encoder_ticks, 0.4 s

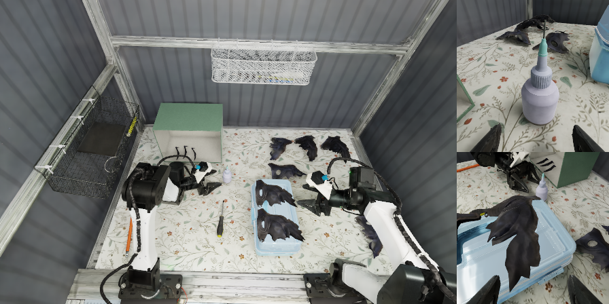R joints -12 64 43 -43 -54 -61, 251 -213 178, 39 76 -52, 89 -46 1, 63. L joints -8 127 48 55 58 20, 409 103 38, 35 -91 -22, -93 -36 1, 65. Camera -114 58 877, 62 -1 -78, -1 -100 1
1909,2777,2536,1556,1428,1357,63,1957,3495,2595,2675,2711,2281,65

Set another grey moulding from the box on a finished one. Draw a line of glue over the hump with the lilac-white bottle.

1910,2782,2530,1538,1419,1358,62,1957,3506,2599,2695,2729,2280,65
